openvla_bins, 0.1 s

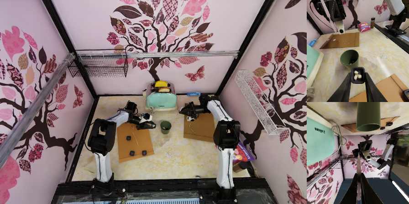R 187 65 875, -98 14 15, 0 74 -68, 9. L -11 160 889, 91 34 22, -16 81 -56, 30. Camera 907, 0 -65 -76

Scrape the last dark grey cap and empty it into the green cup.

124 130 127 128 127 126 0 134 125 129 129 131 131 54
